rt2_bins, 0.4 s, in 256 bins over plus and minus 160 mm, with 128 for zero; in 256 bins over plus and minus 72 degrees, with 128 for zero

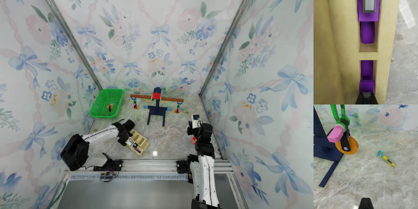R 249 -299 224, 89 15 -42, 17 -99 0, 0. L 166 184 47, -2 0 -100, -83 56 1, 7. Camera -121 -56 898, 63 0 -78, 0 -100 0

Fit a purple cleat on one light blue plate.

0 132 194 116 135 117 176 223 125 130 137 129 129 128 255
